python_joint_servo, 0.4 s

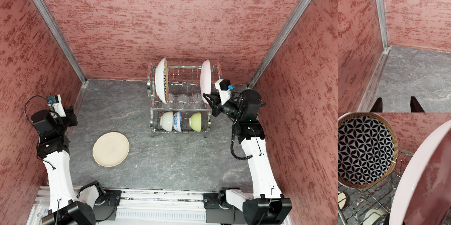R joints 2 73 71 -13 -44 -6, 372 -173 379, 67 71 -19, 72 -69 -5, 6. L joints 29 60 55 -19 15 7, 328 435 295, 90 19 -39, 21 -98 0, 30. Camera -81 -11 991, 51 -1 -86, 3 -100 3
right.servo_j([0.038, 1.271, 1.246, -0.223, -0.766, -0.111])
right.gripper.move(0.006)
left.servo_j([0.510, 1.045, 0.961, -0.335, 0.268, 0.117])
left.gripper.move(0.030)

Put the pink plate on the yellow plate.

right.servo_j([0.045, 1.294, 1.355, -0.349, -0.753, -0.111])
right.gripper.move(0.000)
